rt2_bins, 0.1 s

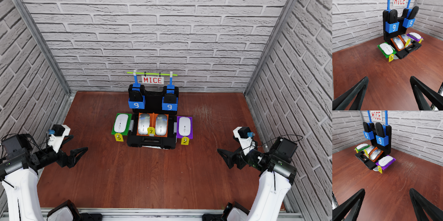R 235 -294 242, 72 56 -41, 61 -79 -1, 92. L 241 296 230, 71 -55 -44, -60 -80 3, 91. Camera -119 -43 881, 63 -1 -77, 0 -100 2

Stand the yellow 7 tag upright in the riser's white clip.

0 128 128 128 128 128 128 0 128 128 128 128 128 128 0
